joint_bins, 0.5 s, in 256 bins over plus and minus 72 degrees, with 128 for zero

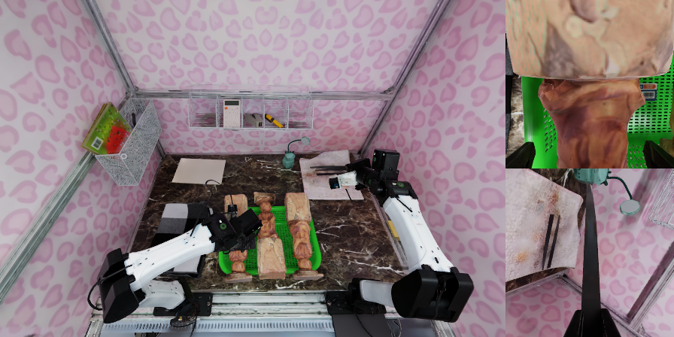R joints -6 74 71 -31 -10 -112, 396 -313 277, 82 9 -57, 52 32 79, 15. L joints -57 74 61 -64 -15 -59, 174 114 141, 32 -4 -95, 6 -100 7, 91. Camera -119 52 889, 65 0 -76, -1 -100 -1

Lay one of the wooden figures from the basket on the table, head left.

128 128 128 128 128 128 0 129 129 126 131 128 129 255
